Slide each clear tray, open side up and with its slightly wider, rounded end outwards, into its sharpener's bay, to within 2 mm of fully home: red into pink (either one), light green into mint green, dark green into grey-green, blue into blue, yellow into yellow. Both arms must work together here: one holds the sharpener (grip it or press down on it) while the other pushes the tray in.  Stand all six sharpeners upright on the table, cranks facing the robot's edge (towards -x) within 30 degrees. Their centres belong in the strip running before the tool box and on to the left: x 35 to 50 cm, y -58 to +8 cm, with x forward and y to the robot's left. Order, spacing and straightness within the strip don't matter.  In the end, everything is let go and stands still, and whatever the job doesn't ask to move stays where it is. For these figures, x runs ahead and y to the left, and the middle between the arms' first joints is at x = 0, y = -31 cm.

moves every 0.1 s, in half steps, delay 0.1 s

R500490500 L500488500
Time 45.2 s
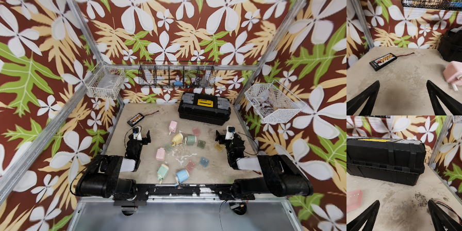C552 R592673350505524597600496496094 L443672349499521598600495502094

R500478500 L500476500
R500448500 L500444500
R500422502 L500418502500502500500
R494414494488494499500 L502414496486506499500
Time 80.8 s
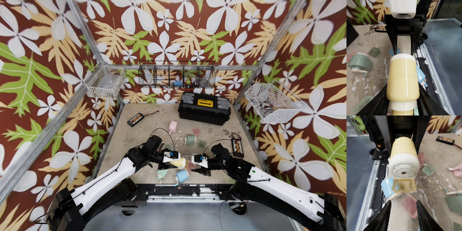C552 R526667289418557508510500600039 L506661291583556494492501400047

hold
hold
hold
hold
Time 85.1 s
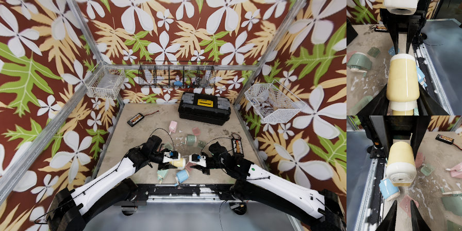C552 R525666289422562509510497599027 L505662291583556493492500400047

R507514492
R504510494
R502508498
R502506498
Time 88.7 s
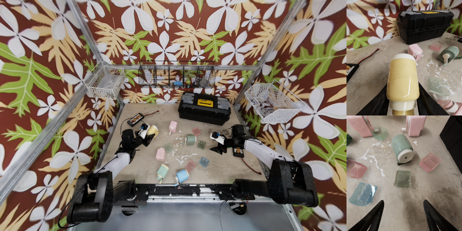C552 R567681327436572527538499593077 L461670346553540574582498442047

L432510581510460499490
L432502585512458499490
L430500585512456499490
L430504583512456499490
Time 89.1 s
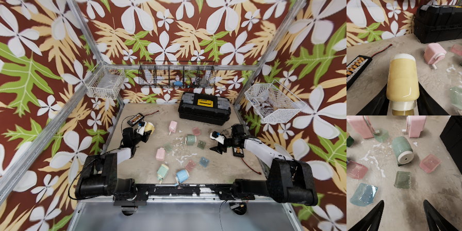C552 R566680327435571526537500593077 L452676357537541583592498460047

L433506575510458499490
L431508571510452499490
L433506567510448499490
L448500550510458499490
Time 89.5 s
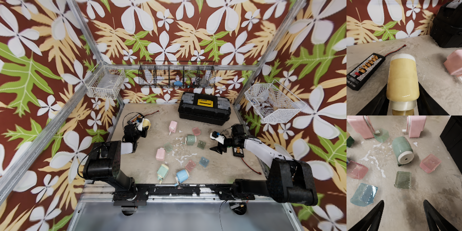C552 R566680327435571526537500593077 L442680368519541589598499479047

L455496539508460499490
L466496532508462499490
L476502526502468500490
L481510519496476500490
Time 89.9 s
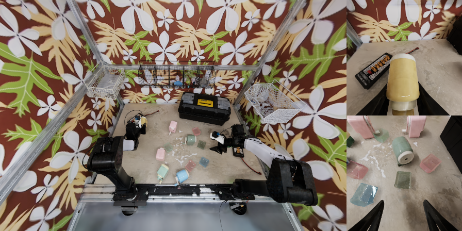C552 R566680327435571526537500593077 L438680372506540591600500493047

L483522513488484499490
L487536511480490499490
L491546507478492498490
L494546502480494499490
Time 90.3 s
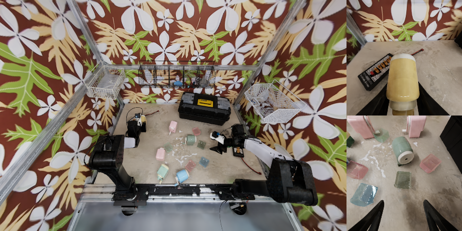C552 R566680327435571526537500593077 L437680375501543590600501499047

L494544496480494499490
L496540498482494499490
L496536502484494499490
L498536502486494499490
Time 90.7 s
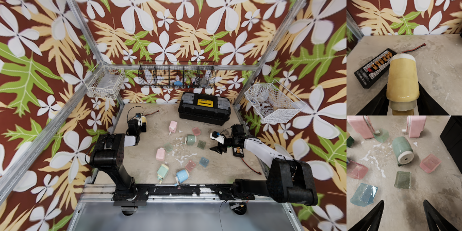C552 R566680327435571526537500593077 L436684376501550586600501499047

L498536500488496499490
L498532500490496499490
L498526500494496500490
L498518500496496500490
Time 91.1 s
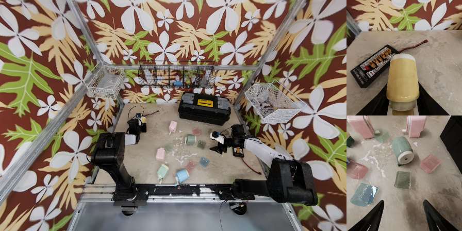C552 R566680327435571526537500593077 L436687376500555584600500499047

L498514500
L498514502
L498512502
L498510502
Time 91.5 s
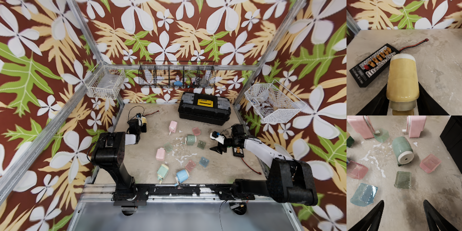C552 R566680327435571526537500593077 L436688376500556583600500500047

L500504502
hold
hold
hold
